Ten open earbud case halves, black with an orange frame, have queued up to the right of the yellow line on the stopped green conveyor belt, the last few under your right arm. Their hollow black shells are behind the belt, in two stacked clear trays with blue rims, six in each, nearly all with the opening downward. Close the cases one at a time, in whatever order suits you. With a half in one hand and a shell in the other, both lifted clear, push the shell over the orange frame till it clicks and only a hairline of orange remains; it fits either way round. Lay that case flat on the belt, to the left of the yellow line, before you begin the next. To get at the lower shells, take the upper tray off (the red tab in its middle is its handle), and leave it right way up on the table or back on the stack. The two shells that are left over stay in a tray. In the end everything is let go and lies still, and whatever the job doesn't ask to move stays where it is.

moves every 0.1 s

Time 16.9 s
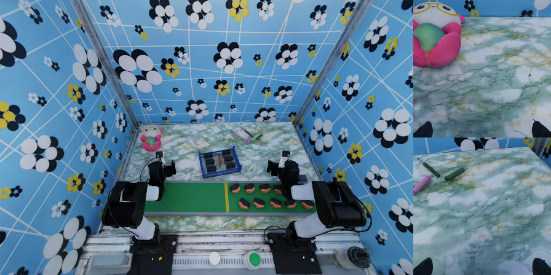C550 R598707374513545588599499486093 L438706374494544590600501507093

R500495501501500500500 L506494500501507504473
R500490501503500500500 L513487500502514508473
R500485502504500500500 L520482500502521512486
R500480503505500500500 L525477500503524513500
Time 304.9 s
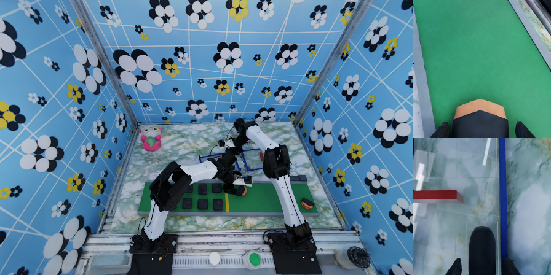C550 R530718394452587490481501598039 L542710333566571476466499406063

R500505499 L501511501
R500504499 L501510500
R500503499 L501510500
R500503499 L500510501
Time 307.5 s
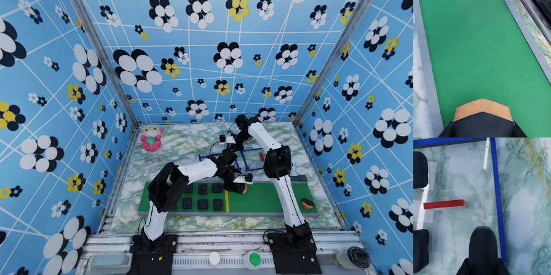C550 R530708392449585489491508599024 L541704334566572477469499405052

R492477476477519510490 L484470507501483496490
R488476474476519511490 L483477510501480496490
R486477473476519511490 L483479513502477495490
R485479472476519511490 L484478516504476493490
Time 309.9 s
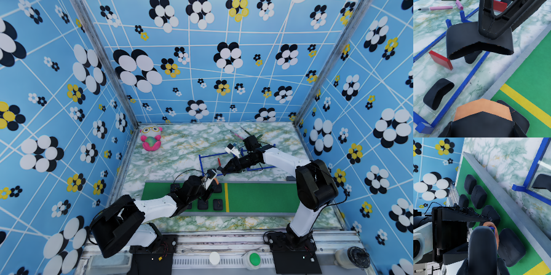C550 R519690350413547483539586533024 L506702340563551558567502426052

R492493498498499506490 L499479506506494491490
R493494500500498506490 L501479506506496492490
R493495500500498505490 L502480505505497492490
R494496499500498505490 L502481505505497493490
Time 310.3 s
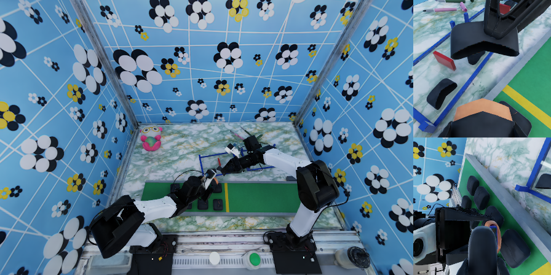C550 R518689350412545483539587532024 L506701341563549560569501427052

R494496499501498505490 L502481505505497493490
R495497499501498504490 L502483504505498494490
R496498499500498502490 L501489503503498496490
R498500500 L500495501
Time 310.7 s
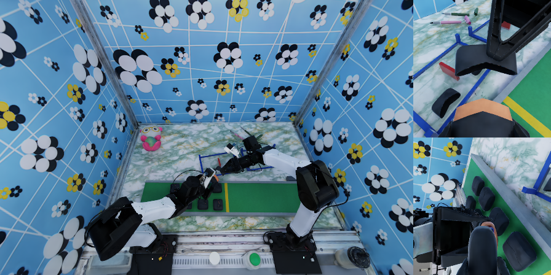C550 R517688349411542482535588533024 L506697342564543564570501429052

hold
R500501501
R500502502
R500502502
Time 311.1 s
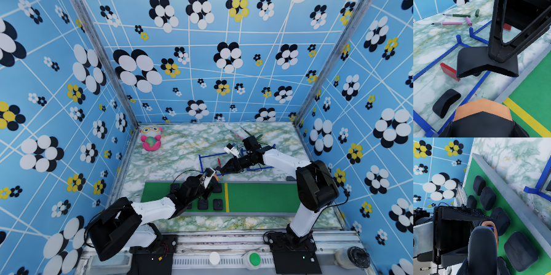C550 R517687349411542481534588533024 L506697342564543564571501429052

R500502502
R500503501
R500503501
R500502500
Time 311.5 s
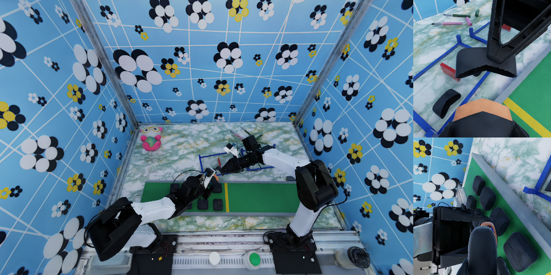C550 R517688349411542481535588533024 L506697342564543564571501429052

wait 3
R500500502 L502499502500501500490
R499500503501501500490 L504497503
R499500503 L504497503501501499490
R499501502 L505494505
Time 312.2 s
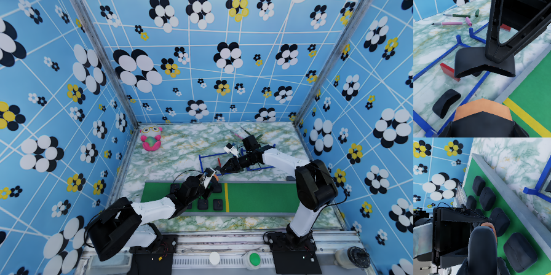C550 R517688349411542481534588533024 L506697342564543564571501429052

R499501502 L507492506
R500501502 L507492506
L508490507501501498490
L508491508
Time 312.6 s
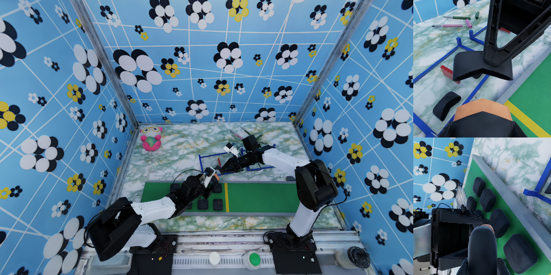C550 R516687350411542482534588533024 L507695343564542565571501429052

L508491507501501498490
L508492506
L507494505
L507495506
L507495506
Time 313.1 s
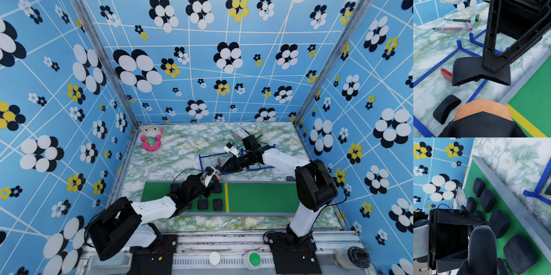C550 R516687350411542482534588533024 L507695343564541565571501429052

L506495505
L505495504
L503497502
hold
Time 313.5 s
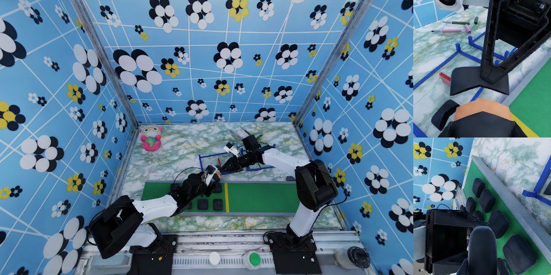C550 R516688350411542482535588533024 L509694344565540564570500429052

hold
hold
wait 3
R500500498 L500498501
R501500497500499501490 L500497501
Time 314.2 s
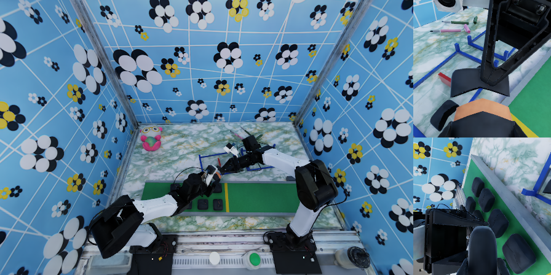C550 R517688350411542482535588532024 L509694344565540564570500429052

R501499497 L500497500
R500497499
R500497499
R500497499
R500497499
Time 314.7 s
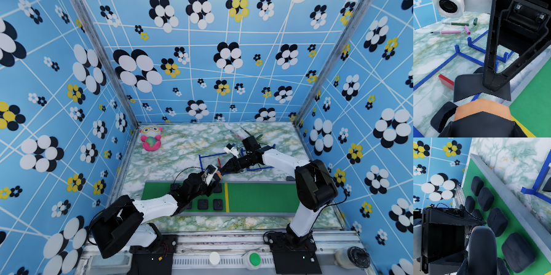C550 R517689349411542482535588533024 L509693344565540564570500429052

R500497499
R500497499
R500497499
R500497499
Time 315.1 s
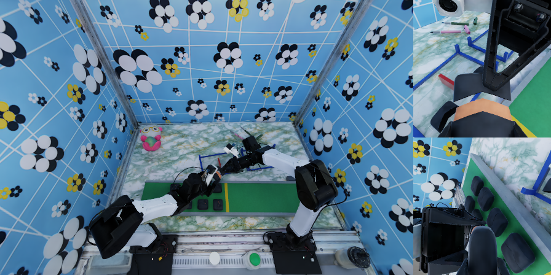C550 R517689349411542482535588533024 L509693344565540564570500429052

R500497499
R500497499
R500498499
R500498499
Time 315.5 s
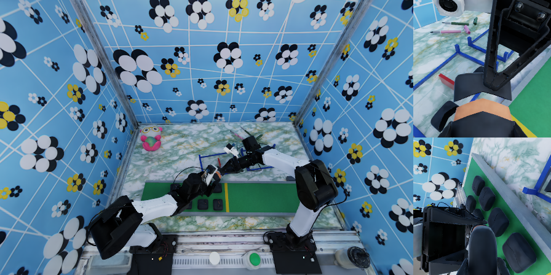C550 R517688349411542481534588533024 L509693344565540564570500429052

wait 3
L500500501501500500490
L501499502
L502498503
L503497503501500499490
L504496504
L505496504
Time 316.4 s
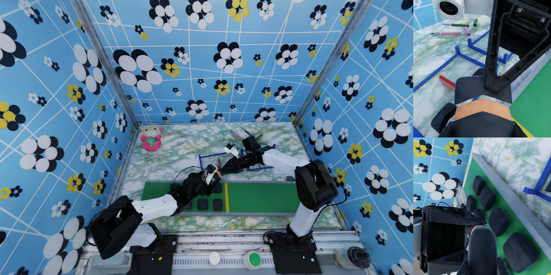C550 R517688349411541481534588533024 L510692345566539564570500429052

L505496505501500499490
L506498505
L506499506503499497490
L508500507506498494490
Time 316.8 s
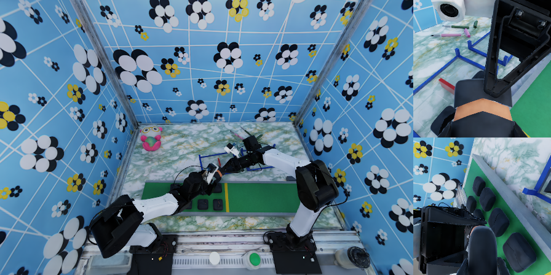C550 R517688349411541482534588533024 L511692346566538565570500429052

L508498509509498492490
L507498509510498490490
R498500498 L504496506508499492490
R496499497 L502495504506499494490
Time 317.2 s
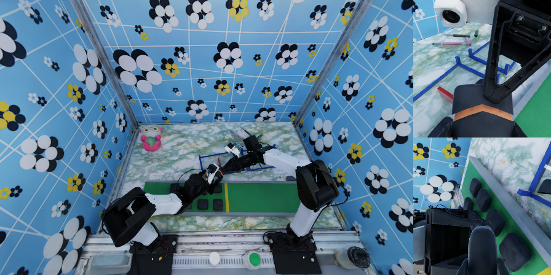C550 R518688351411543484536587533024 L513693348567531567571500429052

R495498495 L501494502504499496490
R496498495 L500494502504499496490
R496498496 L500496502503499497490
R498498498 L500498502503499498490
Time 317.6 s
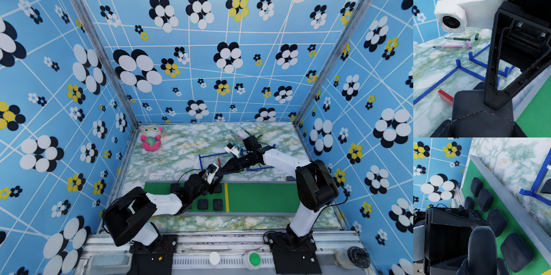C550 R517688350411543483535587534024 L513692348568529568571500429052

R498499498 L500498502502499498490
R498499498 L500497501
R498499498 L500497501
R498499498 L500498501
